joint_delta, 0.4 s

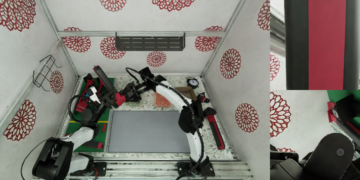R joints 34 124 117 -48 -63 65, 341 101 248, -25 89 -38, -30 -45 -84, 57. L joints -14 74 23 75 19 -45, 330 162 321, 74 -54 40, -66 -52 54, 35. Camera -133 32 892, 63 1 -77, 0 -100 -1

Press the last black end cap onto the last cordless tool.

R503500493507501507513 L499500500494506499465
